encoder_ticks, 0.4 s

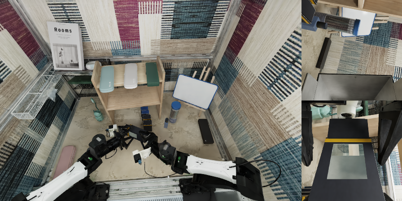R joints 66 64 31 26 20 -79, 214 4 240, 70 70 -13, 20 -2 98, 61. L joints -36 53 26 18 17 -95, 244 62 232, 58 -80 -16, 22 -4 97, 92. Camera -83 -31 900, 64 -4 -77, -6 -100 0
2796,2772,2396,2339,2273,1144,61,1635,2648,2344,2253,2240,963,92

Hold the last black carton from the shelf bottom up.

2796,2772,2396,2337,2273,1144,59,1630,2666,2347,2277,2235,961,92
